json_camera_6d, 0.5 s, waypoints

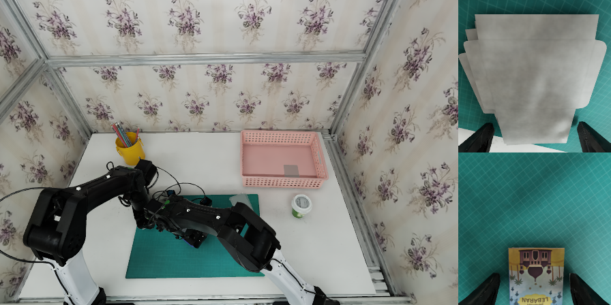R -118 275 896, 21 42 89, 79 47 -40, 70. L -294 230 930, 0 65 76, 40 69 -60, 82. Camera 881, 0 -64 -76
{"right": {"position": [-0.118, 0.275, 0.896], "rotation": [0.581, -0.781, 0.231, 0.788, 0.467, -0.401], "gripper": 0.070}, "left": {"position": [-0.294, 0.230, 0.930], "rotation": [0.916, -0.303, 0.263, 0.401, 0.693, -0.598], "gripper": 0.082}}

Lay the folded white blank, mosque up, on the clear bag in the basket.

{"right": {"position": [-0.117, 0.277, 0.896], "rotation": [0.574, -0.784, 0.235, 0.791, 0.458, -0.405], "gripper": 0.058}, "left": {"position": [-0.294, 0.230, 0.930], "rotation": [0.916, -0.303, 0.263, 0.401, 0.693, -0.598], "gripper": 0.070}}
